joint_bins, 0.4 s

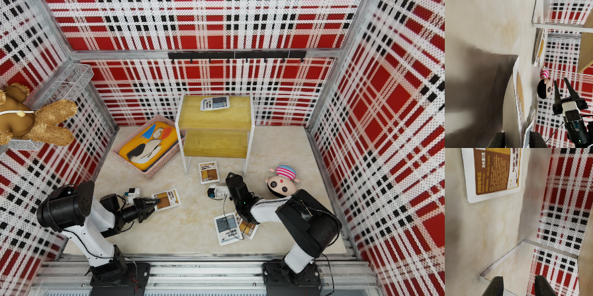R joints 41 94 32 33 25 -80, 358 -100 90, 88 18 -44, 42 13 90, 25. L joints 17 106 11 51 67 -49, 266 227 30, 53 -80 -28, 18 -21 96, 19. Camera -117 -64 881, 63 0 -77, 0 -100 -1

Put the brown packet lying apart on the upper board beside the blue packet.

128 128 129 127 129 129 75 130 119 129 114 129 133 0
